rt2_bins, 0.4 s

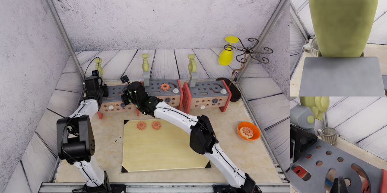R 467 235 198, 73 58 -35, 62 -78 0, 0. L 514 377 180, 86 10 -49, 12 -99 0, 32. Camera -125 94 848, 65 2 -76, 1 -100 -2

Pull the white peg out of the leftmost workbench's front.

0 129 128 119 126 130 127 255 128 128 129 128 128 128 217
